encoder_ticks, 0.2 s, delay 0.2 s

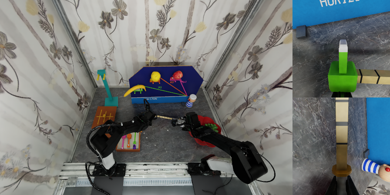R joints 20 73 30 -3 9 -67, 318 -216 81, 69 9 -72, 72 -15 67, 13. L joints -42 100 54 -8 -22 -26, 350 66 72, 67 -11 -74, -18 -98 -2, 7. Camera -119 86 912, 63 -2 -78, -1 -100 1
2278,2878,2388,2015,2155,1290,13,1566,3183,2666,1961,1794,1753,7

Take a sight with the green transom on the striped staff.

2317,2905,2417,2021,2183,1302,0,1566,3178,2660,1976,1799,1755,0
